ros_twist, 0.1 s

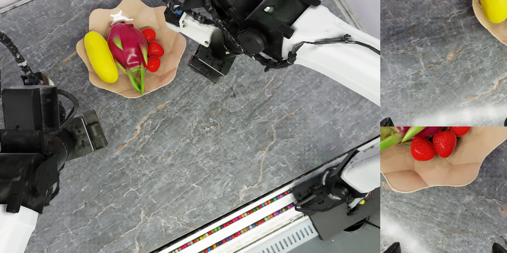R 372 -146 147, 34 22 -91, 60 -80 3, 77. L 334 158 161, 38 -6 -92, -16 -99 0, 93. Camera 145 4 747, 17 -9 -98, -45 -89 1

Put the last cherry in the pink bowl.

right_twist: {linear: {x: -0.059, y: -0.092, z: 0.008}, angular: {x: -0.06, y: 0.04, z: -0.02}}
right_gripper: {position: 0.090}
left_twist: {linear: {x: 0.000, y: 0.000, z: 0.000}, angular: {x: 0.00, y: 0.00, z: 0.00}}
left_gripper: {position: 0.093}
